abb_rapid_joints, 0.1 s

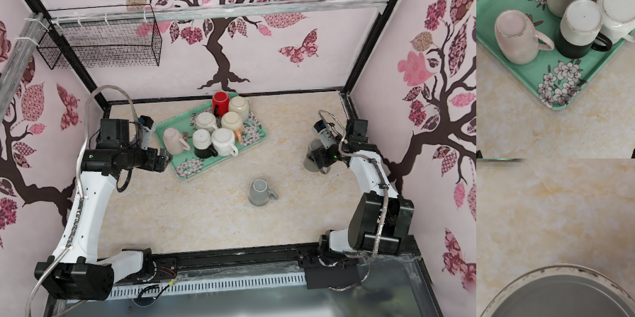R joints -14 80 54 -34 -25 -36, 340 -323 134, 54 29 -79, 47 -88 0, 78. L joints -6 71 74 -59 13 10, 305 232 249, 52 -27 -81, -35 -93 8, 92. Camera -130 -11 956, 49 -2 -87, -7 -100 -2
T_ROB_R: MoveAbsJ [-14.5,80.3,54.1,-34.4,-25.1,-36.4], vmax, fine, tool0;
T_ROB_R: g_MoveTo 78.0;
T_ROB_L: MoveAbsJ [-6.4,70.9,74.0,-58.8,13.1,9.6], vmax, fine, tool0;
T_ROB_L: g_MoveTo 92.5;

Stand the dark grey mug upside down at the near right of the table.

T_ROB_R: MoveAbsJ [-20.4,75.3,50.6,-37.3,-31.3,-43.5], vmax, fine, tool0;
T_ROB_R: g_MoveTo 37.2;
T_ROB_L: MoveAbsJ [-2.4,72.3,76.0,-61.5,16.0,13.0], vmax, fine, tool0;
T_ROB_L: g_MoveTo 92.8;
